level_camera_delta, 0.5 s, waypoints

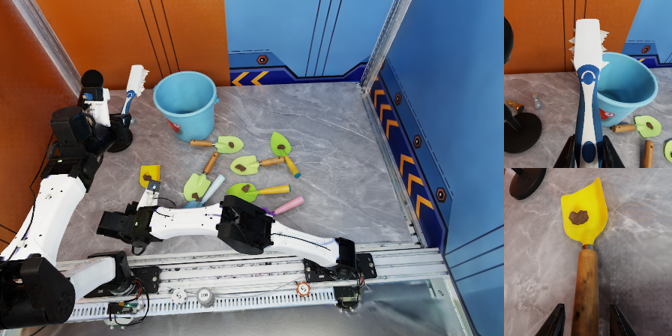R -329 840 379, -28 66 70, 89 44 -6, 36. L -346 608 538, 18 36 91, 98 -12 -15, 22. Camera 878, 0 85 53, 100 0 0

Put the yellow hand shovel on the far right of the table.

R494516512498498500501 L500500500500500500478
